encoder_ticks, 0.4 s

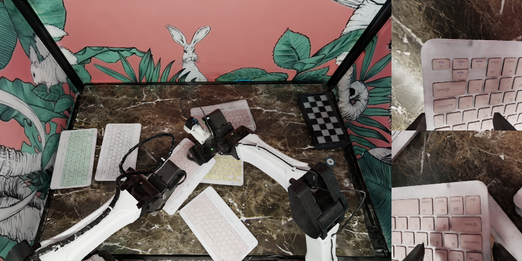R joints 37 120 90 -31 -22 -3, 373 45 86, 15 56 -82, 72 -62 -29, 66. L joints -39 80 52 -52 -13 -93, 223 161 95, 28 5 -96, 78 -59 19, 66. Camera 38 31 865, 48 2 -88, 0 -100 -2
2468,3413,3076,1690,1802,2009,66,1602,2961,2645,1461,1901,991,66

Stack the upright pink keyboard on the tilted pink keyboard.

2462,3349,3010,1716,1753,2043,66,1597,2992,2692,1529,1907,1038,66
